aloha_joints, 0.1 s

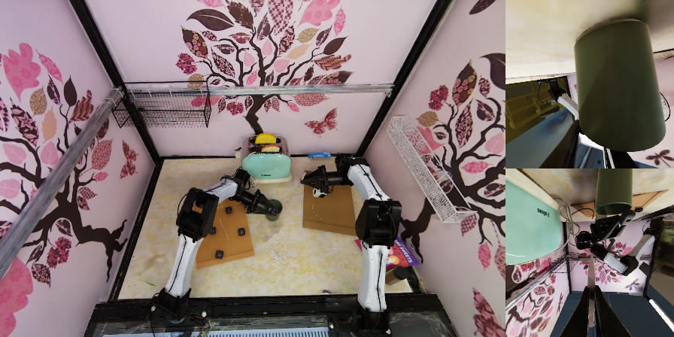R joints 1 137 124 -77 -79 91, 462 -127 209, -2 98 -19, -100 -2 1, 9. L joints -18 136 99 -45 75 -89, 379 4 97, -27 -92 -28, 93 -33 16, 30. Camera -85 39 907, 65 5 -76, 8 -100 0
[-0.323, 2.366, 1.721, -0.784, 1.305, -1.561, 0.32, 0.026, 2.398, 2.172, -1.345, -1.384, 1.588, 0.10]

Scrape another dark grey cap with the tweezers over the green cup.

[-0.324, 2.361, 1.718, -0.810, 1.441, -1.544, 0.21, 0.026, 2.398, 2.172, -1.345, -1.384, 1.588, 0.00]
